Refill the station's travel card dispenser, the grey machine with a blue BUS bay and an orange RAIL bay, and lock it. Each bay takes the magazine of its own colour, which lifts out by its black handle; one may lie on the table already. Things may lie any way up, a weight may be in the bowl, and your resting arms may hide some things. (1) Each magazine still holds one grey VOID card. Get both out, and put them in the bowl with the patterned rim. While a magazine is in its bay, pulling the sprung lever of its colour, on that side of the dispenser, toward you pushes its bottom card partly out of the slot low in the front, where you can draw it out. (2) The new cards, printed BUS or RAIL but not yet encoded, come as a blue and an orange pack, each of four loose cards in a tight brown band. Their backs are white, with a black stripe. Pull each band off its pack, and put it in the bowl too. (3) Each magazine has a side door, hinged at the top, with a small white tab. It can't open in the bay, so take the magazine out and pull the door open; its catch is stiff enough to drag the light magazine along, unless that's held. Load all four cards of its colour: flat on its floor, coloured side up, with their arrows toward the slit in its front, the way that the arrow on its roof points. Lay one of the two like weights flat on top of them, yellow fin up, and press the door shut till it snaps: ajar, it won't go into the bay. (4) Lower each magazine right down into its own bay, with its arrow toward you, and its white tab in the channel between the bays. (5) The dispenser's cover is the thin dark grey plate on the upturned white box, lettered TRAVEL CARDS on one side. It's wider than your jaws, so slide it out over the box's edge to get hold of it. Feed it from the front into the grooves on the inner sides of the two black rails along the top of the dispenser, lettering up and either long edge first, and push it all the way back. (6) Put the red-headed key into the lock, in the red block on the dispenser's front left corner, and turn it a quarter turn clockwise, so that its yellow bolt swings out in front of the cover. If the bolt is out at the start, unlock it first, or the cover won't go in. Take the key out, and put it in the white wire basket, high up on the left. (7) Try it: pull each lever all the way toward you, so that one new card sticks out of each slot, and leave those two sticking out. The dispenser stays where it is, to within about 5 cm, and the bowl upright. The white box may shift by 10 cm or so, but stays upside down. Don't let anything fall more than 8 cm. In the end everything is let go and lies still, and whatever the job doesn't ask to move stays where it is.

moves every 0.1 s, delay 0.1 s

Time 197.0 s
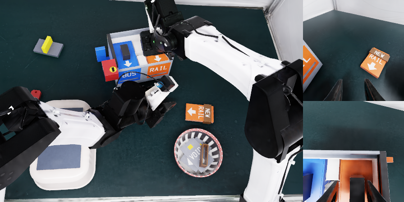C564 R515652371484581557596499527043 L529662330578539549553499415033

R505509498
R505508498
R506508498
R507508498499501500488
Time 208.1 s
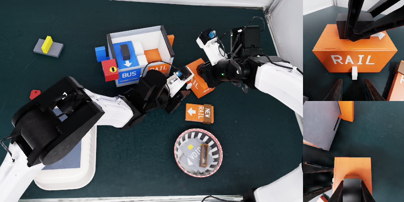C564 R554661354470581549585500553022 L544675347578539549554500416033

L512502503
L510502502
L508501501
L506500499
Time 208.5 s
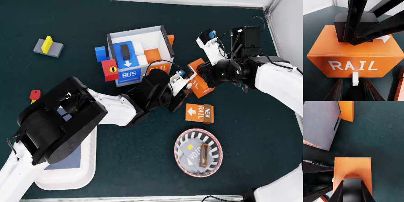C564 R554661354470581549585500553022 L546676348578539549554500416033

L505499499
L505498499
L505498500
L504498500
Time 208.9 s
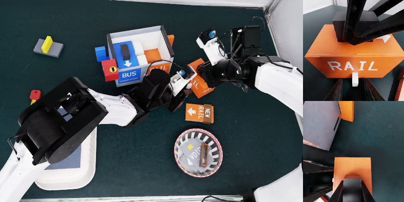C564 R554661354470582549585500553022 L546676348578539549554500416033

L503500500500501499495
L501501499500500500495
L500502499499500500494
L500499500500500499494
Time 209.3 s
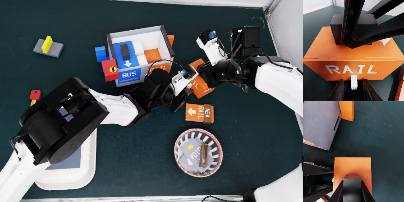C564 R555661354470582549585500553022 L547676348578540549553500415028

L500498500500500499494
L500498500500500499494
L500498500500500499494
L500499500500501500494
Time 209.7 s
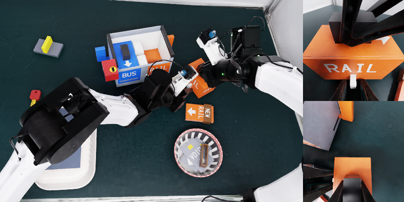C564 R555661354470582549585500553022 L547676348578540549553500416019

L500499500501501500494
L500499500501501500494
L500499500501501500495
L500499500500500500495
